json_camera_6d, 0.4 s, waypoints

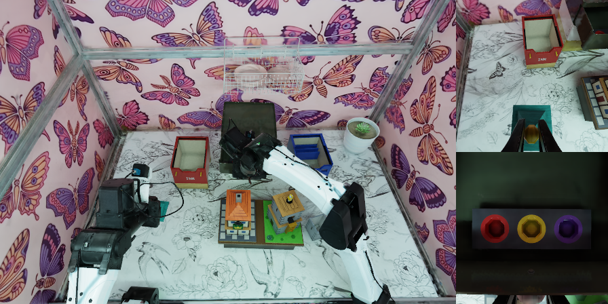R 67 67 885, 3 24 97, 100 2 -4, 29. L -206 130 715, 9 -15 98, 99 9 -8, 13. Camera 906, -1 -64 -77
{"right": {"position": [0.067, 0.067, 0.885], "rotation": [0.028, -0.971, 0.237, 0.999, 0.019, -0.037], "gripper": 0.029}, "left": {"position": [-0.206, 0.130, 0.715], "rotation": [0.080, -0.984, -0.162, 0.992, 0.094, -0.080], "gripper": 0.013}}

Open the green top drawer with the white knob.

{"right": {"position": [0.067, 0.085, 0.864], "rotation": [0.038, -0.952, 0.304, 0.999, 0.028, -0.036], "gripper": 0.025}, "left": {"position": [-0.206, 0.130, 0.715], "rotation": [0.080, -0.984, -0.162, 0.992, 0.094, -0.080], "gripper": 0.007}}
